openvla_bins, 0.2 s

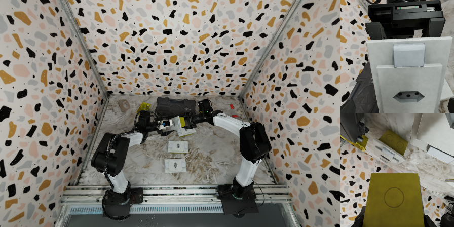R 66 58 894, -86 24 45, 19 97 -14, 58. L 4 58 869, 89 -14 44, 20 97 -10, 94. Camera 882, 3 -61 -79

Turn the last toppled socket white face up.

128 128 128 128 129 128 138 128 129 128 128 128 128 255
